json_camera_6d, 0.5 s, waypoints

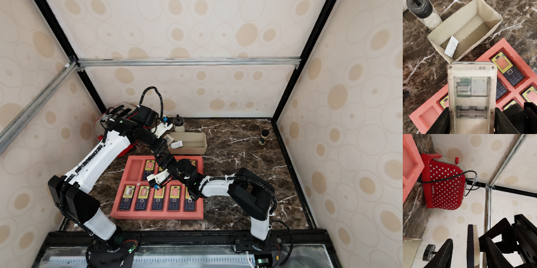R -195 99 789, -78 -47 41, -13 -52 -85, 41. L -181 48 799, 28 29 92, 77 50 -40, 48. Camera 885, 0 -64 -77
{"right": {"position": [-0.195, 0.099, 0.789], "rotation": [-0.610, 0.715, -0.341, -0.131, -0.515, -0.847], "gripper": 0.041}, "left": {"position": [-0.181, 0.048, 0.799], "rotation": [0.575, -0.814, 0.077, 0.767, 0.505, -0.396], "gripper": 0.048}}

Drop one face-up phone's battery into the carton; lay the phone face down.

{"right": {"position": [-0.138, 0.112, 0.778], "rotation": [-0.638, 0.620, -0.458, -0.013, -0.602, -0.798], "gripper": 0.056}, "left": {"position": [-0.199, 0.064, 0.810], "rotation": [0.511, -0.849, 0.134, 0.823, 0.438, -0.361], "gripper": 0.037}}
